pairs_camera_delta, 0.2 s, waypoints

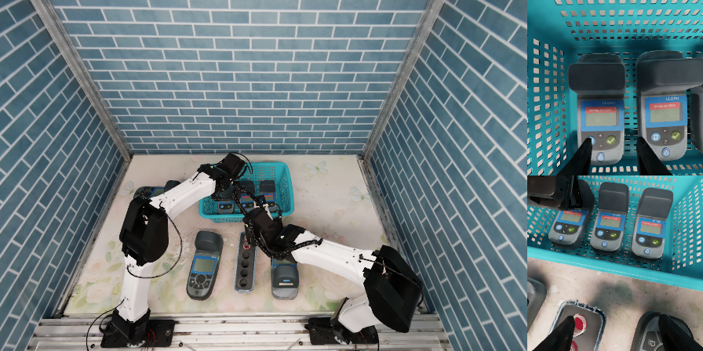R -8 169 852, -19 -6 98, 96 -19 18, 76. L -133 75 975, 0 27 96, 100 -4 1, 43. Camera 890, 1 -64 -76

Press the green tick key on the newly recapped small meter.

R: position x=-1 y=-1 z=+0 rotation rx=+0.6 ry=-0.2 rz=+0.3 grip=+1 | L: position x=-4 y=+26 z=+5 rotation rx=-4.4 ry=+0.2 rz=-0.4 grip=-35
